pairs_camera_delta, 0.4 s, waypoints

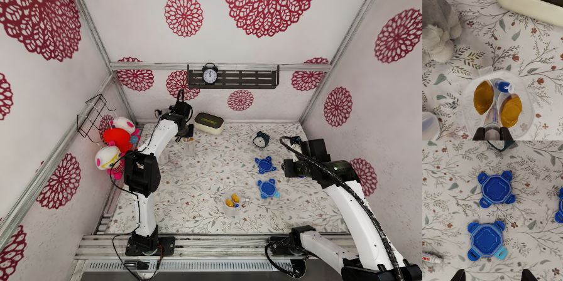R 318 106 718, -5 8 99, 100 -6 6, 40. L -136 -36 932, 1 17 98, 100 8 -3, 12. Camera 879, 0 -64 -77

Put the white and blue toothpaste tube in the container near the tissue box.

R: position x=+0 y=+0 z=+0 grip=+1 | L: position x=+3 y=+24 z=+38 rotation rx=-2.9 ry=-0.4 rz=+1.1 grip=-5
